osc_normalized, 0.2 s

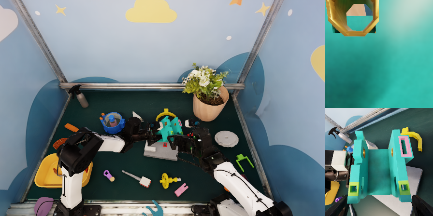R 292 -137 165, 66 55 -51, 25 -80 -54, 94. L 363 -73 100, 27 -92 -28, -96 -24 -15, 36. Camera -117 -63 898, 63 0 -77, 0 -100 0

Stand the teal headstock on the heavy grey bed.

[0.049, 0.033, -0.032, -0.001, -0.013, -0.005, -0.93, 0.000, 0.000, 0.000, 0.000, 0.000, 0.000, 1.00]
